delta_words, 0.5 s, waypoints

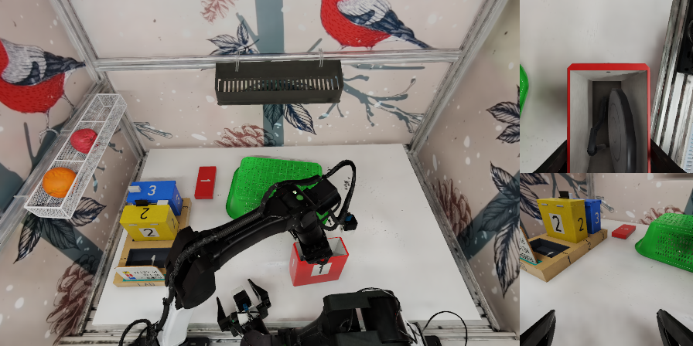R -88 806 238, -49 16 86, 87 0 50, 90. L 142 735 324, 37 93 -7, 17 -15 -97, 62. Camera 894, -2 78 63, 100 3 0

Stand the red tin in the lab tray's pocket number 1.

R right 0 tipaway 0 open 1 L left 161 up 94 away 31 tipnear 6 ccw 57 tipright 3 close 41
